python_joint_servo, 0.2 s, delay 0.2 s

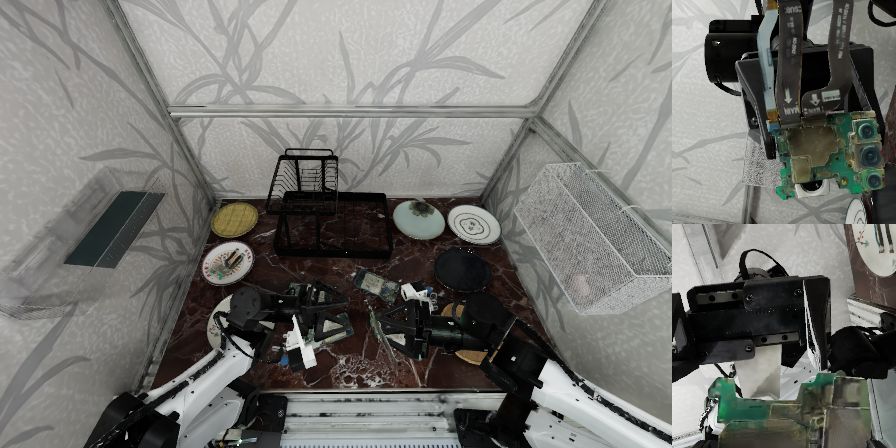R joints 46 54 31 11 -38 96, 142 -5 252, 9 98 -16, -25 -14 -96, 60. L joints -19 61 17 63 74 63, 157 77 266, -7 -99 9, -16 -7 -98, 94. Camera -42 80 795, 64 4 -77, 6 -100 0
right.servo_j([0.805, 0.936, 0.533, 0.196, -0.664, 1.677])
right.gripper.move(0.060)
left.servo_j([-0.330, 1.056, 0.297, 1.095, 1.289, 1.092])
left.gripper.move(0.094)

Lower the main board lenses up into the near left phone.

right.servo_j([0.816, 0.940, 0.536, 0.268, -0.693, 1.678])
right.gripper.move(0.053)
left.servo_j([-0.327, 1.078, 0.267, 1.143, 1.274, 1.058])
